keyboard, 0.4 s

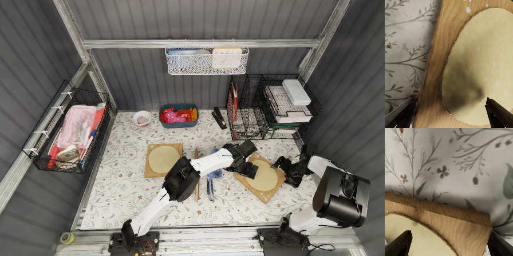R 432 850 398, -21 94 28, 65 35 -68, 88. L 257 852 406, 43 90 6, 79 -35 -50, 88. Camera 882, -1 77 63, 100 1 0

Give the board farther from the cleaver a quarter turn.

R> d3 s3 k1 x1 L> a7 r1 w8 q1 j1
